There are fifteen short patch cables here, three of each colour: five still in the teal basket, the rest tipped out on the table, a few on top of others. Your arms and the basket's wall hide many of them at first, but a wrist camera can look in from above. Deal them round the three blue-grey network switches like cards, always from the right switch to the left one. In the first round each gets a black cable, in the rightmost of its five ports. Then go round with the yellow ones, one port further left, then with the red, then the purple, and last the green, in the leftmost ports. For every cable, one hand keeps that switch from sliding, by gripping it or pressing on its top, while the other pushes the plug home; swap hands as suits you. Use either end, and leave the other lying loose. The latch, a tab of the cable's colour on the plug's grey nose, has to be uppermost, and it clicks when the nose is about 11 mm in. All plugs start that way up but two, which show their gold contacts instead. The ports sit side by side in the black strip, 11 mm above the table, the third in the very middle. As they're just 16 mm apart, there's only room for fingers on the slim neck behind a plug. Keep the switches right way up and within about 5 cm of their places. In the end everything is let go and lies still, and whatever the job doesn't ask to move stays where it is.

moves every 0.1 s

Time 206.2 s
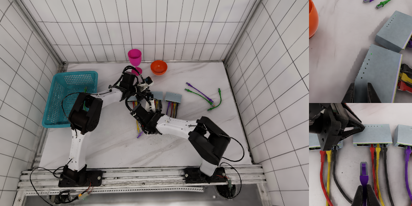C561 R496712358501570572600499500005 L494721393572561532541500409016

R504534526498499499495 L498515495
R502521515 L498514495497501502500
R501512508 L498514495497500502500
R500505504 L497514495496500503500
R500505501 L496514496496499503500
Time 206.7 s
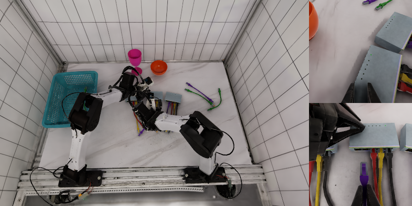C561 R496717363500570572600499500005 L495721393574560532540501408016

R502506500 L496514496496499503500
R503507499 L496513496496499503500
R503507499 L496514496496499503500
R504507499 L496514496496499503500
R504507499 L496514496496499504500
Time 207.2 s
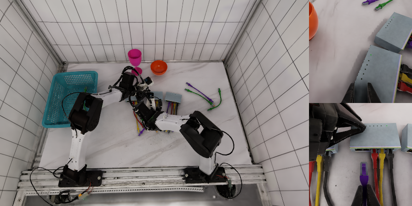C561 R496718363500570571600499501005 L495721393574559532539500408016

R503505499 L496513496496499504500
R501503499 L496513496496499504500
L496513497497498504500
L496512497497498503500
L496512497497499503500
L497512496497499503500
L497512496497499503500
L497512497497499503500
L497512497497499503500
L497512496497499503500
L497512496497499503500
L497512496497498503500
R500500502 L497512497497498503500
R499501504 L496512496497499503500
R499505509 L496512496496499503500
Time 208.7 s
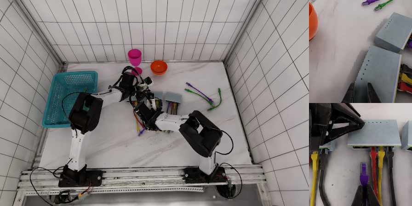C561 R497720363500571570600498501005 L495721393574559532539501408016

R499507514 L496512496496499503500
R500508519501501501495 L496512497497498503500
R498506521 L496512497497498504500
R496501519502501502495 L496512497497498504500
R495498515502500502495 L497512496497499503500
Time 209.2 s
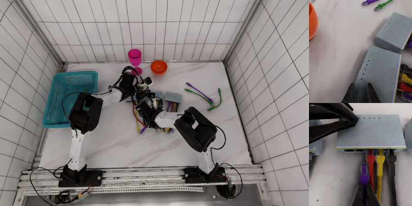C561 R499726367503572569600496499005 L495721393574559532539501408016

R495495511502500502495 L497512496497499503500
R495494508 L497512496497499503500
R496494507 L497512496497499503500
R495494506 L497512496497499503500
R495494506 L496512496497498503500
R496494506 L496512497497498503500
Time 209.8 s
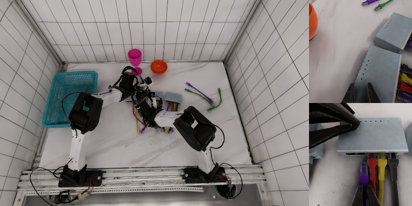C561 R498726369502572570600497499005 L495721393574559532539501408016

R496495505 L496512496497498503500
R498497503 L497512496496499504500
R499499501 L496512496496498504500
L496512496496498504500
L497512496496498504500
L497512496496499504500
L496512496496498504500
R500500501 L496512496496498504500
R500500502 L497512496496498504500
R500500504 L496512496496499504500
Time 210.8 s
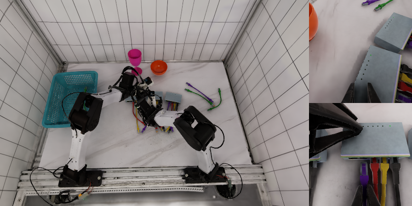C561 R497725370502571570600498500005 L495721393574559532539501408016

R501500506 L496512496496498504500
R501499506 L496512496496498504500
R500499505 L497512496496498504500
R499499504 L496512496496498504500
R499499502 L496512496496498504500
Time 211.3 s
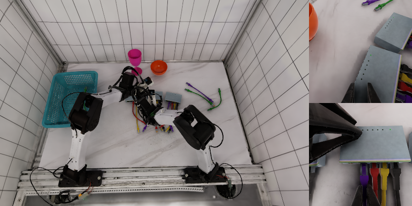C561 R497725372502571570600498499005 L495721393574559532539501408016

L496512496496498504500
L497512496496498504500
L496512496496498504500
L496512496496498504500
L497512496496499504500
L496512496496498504500
L497512496496498504500
L496512496496498504500
L496512496496498504500
L496512496496498504500
L496512496496498504500
L496512496496498504500
L496512496496498504500
R500499501 L496512496496498504500
R500500502 L497512496496498504500
R500500504 L497512496496498504500
R499500506 L496512496496498504500
R500501507 L496512496496498504500
R500501508 L496512496496498504500
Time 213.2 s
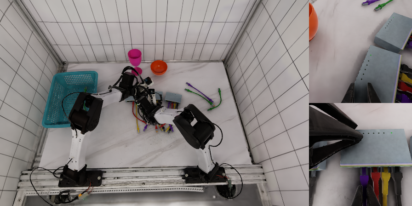C561 R497725373501571570600499500005 L495721393574559532539501408016

R500500507 L497512496496499504500
R500500506 L496512496496498504500
R501501504 L496512496496498504500
R500501503 L496512496496498504500
R500501503 L496512496496498503500
R500501503 L496512496496498503500
R500501503 L496512496496498503500
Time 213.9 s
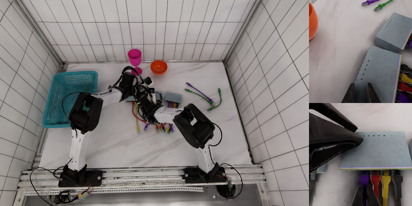C561 R497725374502572570600498500005 L495721393574559532539501408016

R500501503 L496512496496499503500
R500501503 L497512496496499503500
R500501503 L497512496496499503500
R500501503 L497512496496499503500
R500501502 L496512496496499503500
R500500502 L496511496496498503500
R500501502 L496512496496499503500
R500500502 L496512496496499503500
R500500501501500500514 L496512496496499503500
R501500500501500501505 L496512496496499503500
L497512496496499503500
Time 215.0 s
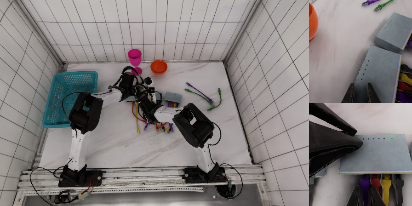C561 R497725376501570571600499499012 L495721393574559532539501408016

R500500495 L497512496496499503500
R499495493500499499500 L496512496496498503500
R499489493501499500500 L496512496496498503500
R498471496504499503500 L496512494495499504500
R496453498507500507500 L495512492494499505500
R493442499509497509500 L495500492493499505500
R490439499509495509500 L494488491492499506500
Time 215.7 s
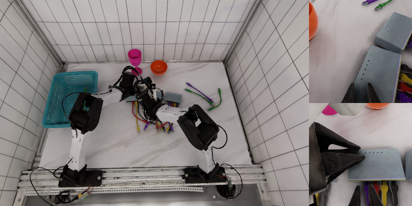C561 R496714378497565576600506500010 L495721393573560531539500408016

R498458501505485505500 L496473495494499504500
R506476502501476501500 L498457499497499502500
R532491508498468497513 L500455501
R551497512496463495513 L502453503503500497500
R563498516496459495508 L504453505506500495500
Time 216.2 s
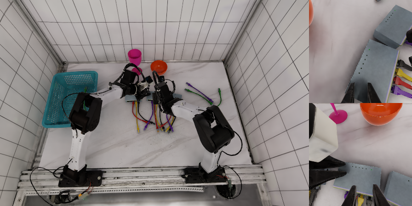C561 R511709386479566572597507522023 L493721391569568526541495409016

R563496516497456496500 L505453507508500494500
R560500512497454496500 L505453507508500494500
R555503511496453497500 L505453507508500494500
R554513511494454497500 L505453507508500494500
R555523507491455498500 L505453507508500494500
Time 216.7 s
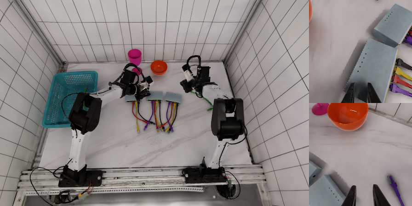C561 R547708404458569559582500558023 L493720390568569526541494409016

R548523507493462499500 L506455508508500494500
R541518510495469500500 L507458510509500494500
R518514502496478502500 L507466509508501494500
R500512496496484504500 L506477508506501496500
R485510485494489506500 L505488506504501497500
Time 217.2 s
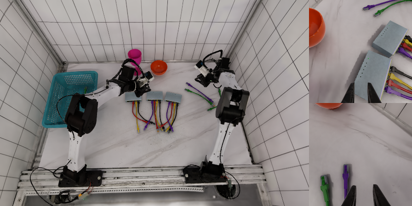C561 R567714415449571549566495575023 L494710392570564530541498409016

R482507484494492506500 L503496503
R483504485494495506500 L502499501
R484502486494496506500
R485502487494497506500
R485502487494497506500 L500502499
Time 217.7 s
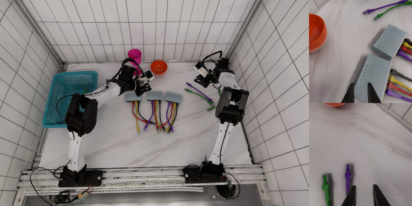C561 R567715415448571548563495577023 L494709393571563531540499408016

R485502487494497506500 L500502500
R486502487494497506500 L500503500
R487502488495497505500 L500503499
R489502490496498503500 L500503499
R492502493497498502500 L500503499
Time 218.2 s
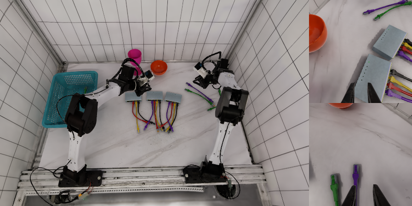C561 R564716412444570543562501579023 L494708393572563531540499408016

R495501496 L500503499
R499498499 L500503499
R501498501 L499503499
R502498502 L499503500
R502498502 L499503500
R502498502 L499503500
R502498502 L499502500
R502498502 L499503500
R502498502 L499502500
R502498502 L499502500
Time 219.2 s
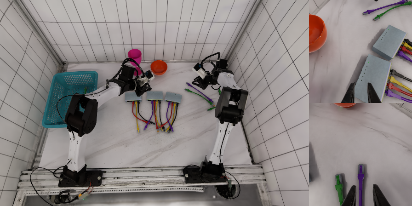C561 R563716411443571542561503579023 L494708393572563531540499408016

R502498502 L499503500
R499499502502501499500 L492501499500500500500
R497501502504501499500 L484500498501501499500
R495510500503501499500 L462500494501500499500
R493517497 L439496493502499499500
R494518498 L422487496504496499500
R495521499501500499500 L419481500506495498500
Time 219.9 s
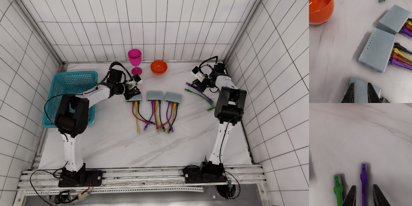C561 R561722410442570542560502580023 L475713390569565531545495411016

R498518499 L438485499506496498500
R499517499499501500500 L456493497504497499500
R498518497 L480497495
R498516496497501500500 L495495495
R498515496497501500500 L500491497503503499500
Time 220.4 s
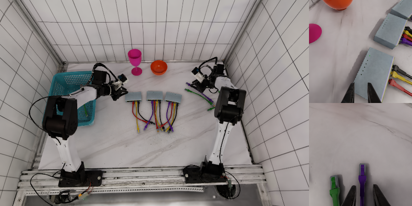C561 R561723410443569544560499580023 L459713389568564536550497413016

R498514496497501500500 L501490498503502499500
R498514495497501500500 L501490498502502499500
R498514495497501500500 L502490498
R498513496497501500500 L501491498
R499508498 L501494498
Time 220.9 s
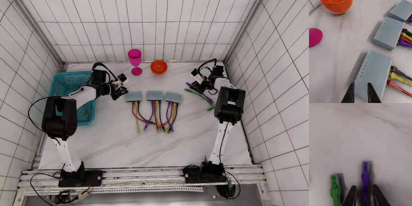C561 R561726409443570543561501579023 L460711389569563537548499412016

R500504500 L500498498
L500502498
L499503498
L499503498
L499503498
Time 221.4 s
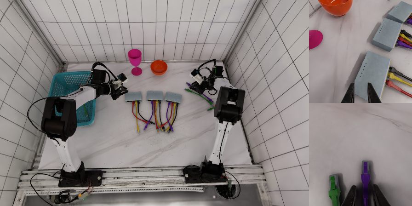C561 R561727409443570543561501579023 L460710389569562537548499412016

L500502499
L500502499
hold
hold
R500500499499500500477
R500500499499500500477
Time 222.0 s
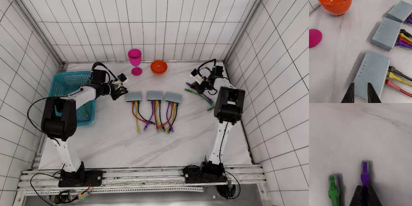C561 R561727409443570543561501579007 L460710389569563536548498412016

R500500499499500500491
R500499499499500500495
R499500498499500501495
R499500498498500501495
R498493494496500501495
R497486490494500502495
R498461492495501501495
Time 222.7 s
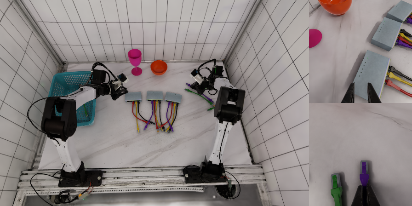C561 R561727408443572540561505579005 L460710389569563536548498412016

R499437496496502501495
R495414505504507499495 L501501502
R490398513512511498495 L502502503501500500500
R470414497513517498495 L501504504
R453439480510521500495 L501507504
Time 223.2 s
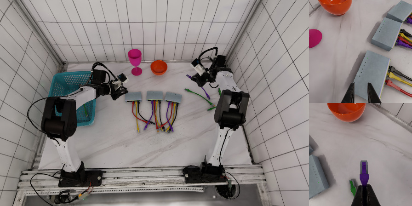C561 R555704406449572546569503572005 L460710389569563536548498412016

R439469463505524501495 L500511505
R436479463505527501495 L501515504
R439479466507529500495 L500520503
R442475468509531501495 L500523502
R444473470511532501495 L500524502
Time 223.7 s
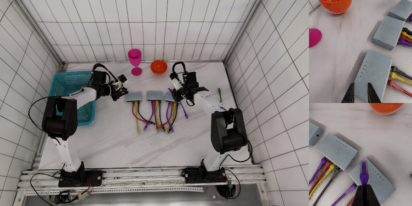C561 R524705381463578551583503556005 L460713389569562537548499412016

R445474469511533502495 L500523503
R445477467510533502495 L501522503
R446478465510533502495 L500522503
R447480462509533502495 L500522502
R449482461508533502495 L500522503
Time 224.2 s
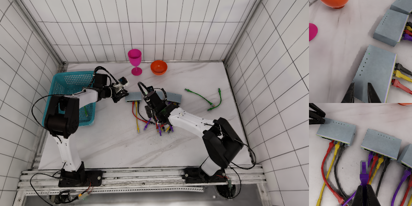C561 R495704359480576562594497534005 L460718389569562537548499412016

R442483467508530503495 L500522502
R439487470508527503495 L500521502
R443497486508520505495 L500519501
R449503501508514507495 L500516501
R472516523507511505495 L500515500
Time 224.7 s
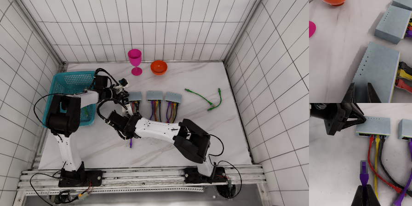C561 R467707346490574567598498518005 L460721389569561538548500412016

R488524539506509504495 L499515500
R498525543506507503495 L499515500
R502522544505506503495 L499515500497500501500
R499510534506504503495 L500515499497500501500
R495500524505502503495 L499515499497500501500
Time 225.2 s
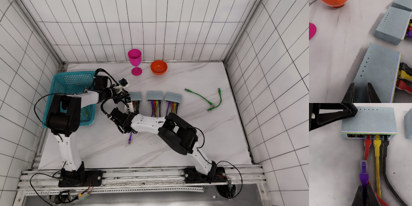C561 R469722357498574567599494509005 L461721390570560538547501412016

R492491516506500504495 L498514498496500502500
R491486513506500505495 L497514498496499503500
R493486511505500504495 L497514497496499503500
R495487510504501503495 L497514497496498503500
R496488509504501503495 L497513496496498503500
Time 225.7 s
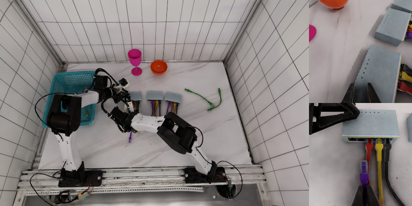C561 R468722359497573568599496510005 L461721390572559538546500411016

R495488509504501503495 L496514496496498503500
R496489508504500503495 L496514496496498503500
R497491506503500502495 L496514496496498503500
R499493504 L497513496496499503500
R500494503 L497513496496499503500
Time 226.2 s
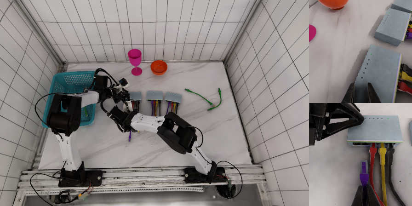C561 R466721360495572569599497510005 L461721390572559538546500411016

R501495503 L497513496496499503500
R501495502 L497513496496499503500
R501497501 L497513497496498503500
R501497501 L497512497496498503500
R500497500 L497512497496498503500
R500498500 L497512497496499503500
R500498500 L497512497496499503500
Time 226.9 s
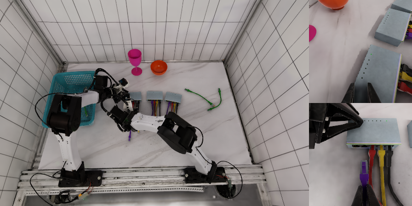C561 R466720361495571570599497510005 L461721391572559538546500411016

R500497500 L497512497496498503500
R500498500 L496513496496498503500
R500498500 L496512496496498503500
R500498500 L496512496496498503500
R500498500 L496512496496498503500
R500498500 L496512496496498503500
R499499501 L496512496496498503500
R499500503 L496512496496498503500
R499505508501501500495 L496512496496498503500
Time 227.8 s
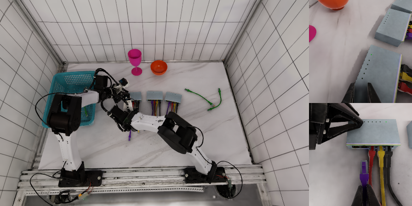C561 R466720361495571570600498510005 L461721391572559538546500411016

R498508513 L496512496496498503500
R499513515500501500495 L496512496496498503500
R500520516499502499495 L496512496496498503500
R501526511498501497495 L496512496496498503500
R500530506497500496495 L496512496496498503500
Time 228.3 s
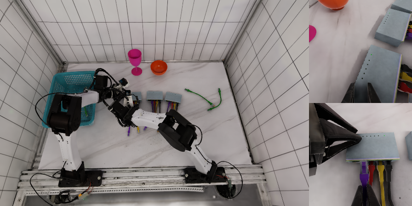C561 R466718367495569572600501507005 L461721391572559538546500411016

R500527501497500496495 L496512496496498503500
R499523500497499497495 L496512496496498503500
R499520499498499498495 L496512496496498503500
R500520498497499497495 L496512496496498503500
R500521498497500497495 L496512496496498503500
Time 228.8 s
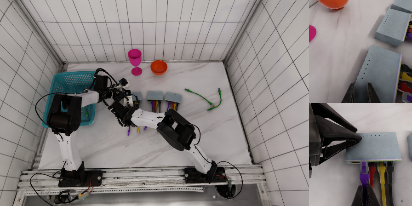C561 R466719368495569572600500507005 L461721391572559538546500411016

R501521497497500497495 L496512496496498503500
R501519497497500497495 L496512496496498503500
R501514497 L496512496496498503500
R500506498 L496512496496498503500
R500502498 L496512496496498503500
